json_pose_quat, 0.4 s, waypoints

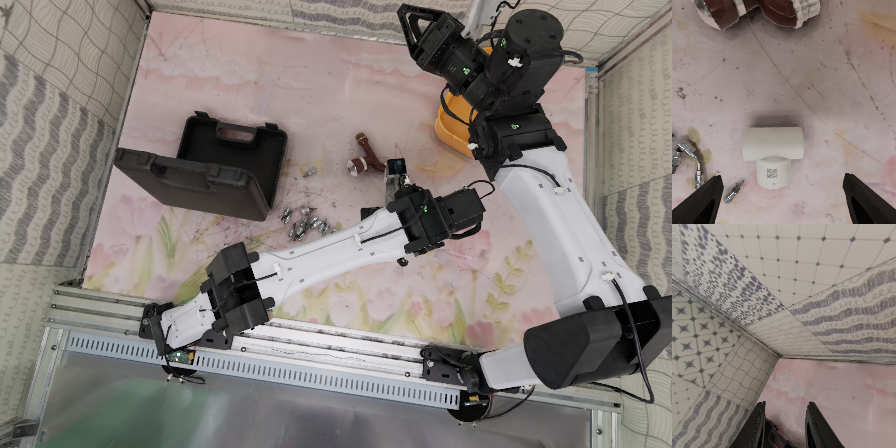R 530 -54 321, 71 69 -12, 42 -56 -72, 27. L 274 -93 88, 26 4 -97, 21 -98 2, 89. Camera 140 3 738, 17 2 -99, 14 -99 0
{"right": {"position": [0.530, -0.054, 0.321], "rotation": [0.470, -0.748, 0.013, -0.468], "gripper": 0.027}, "left": {"position": [0.274, -0.093, 0.088], "rotation": [0.005, -0.986, -0.108, -0.131], "gripper": 0.089}}

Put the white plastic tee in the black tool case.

{"right": {"position": [0.530, -0.054, 0.319], "rotation": [0.470, -0.749, 0.013, -0.467]}, "left": {"position": [0.268, -0.094, 0.080], "rotation": [0.017, -0.987, -0.100, -0.128]}}
